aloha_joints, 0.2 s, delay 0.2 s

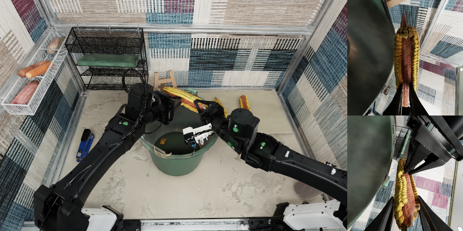R joints 52 72 60 7 18 -105, 312 -7 347, 83 55 -11, -6 28 96, 47. L joints -28 73 70 -14 17 -97, 348 64 339, 66 -69 -31, 37 -6 93, 12. Camera -147 94 885, 62 -2 -79, -2 -100 1
[-0.490, 1.281, 1.217, -0.250, 0.299, -1.694, 0.12, 0.899, 1.262, 1.042, 0.121, 0.308, -1.829, 0.51]

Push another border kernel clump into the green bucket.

[-0.493, 1.305, 1.228, -0.225, 0.296, -1.692, 0.15, 0.893, 1.259, 1.040, 0.124, 0.284, -1.830, 0.04]
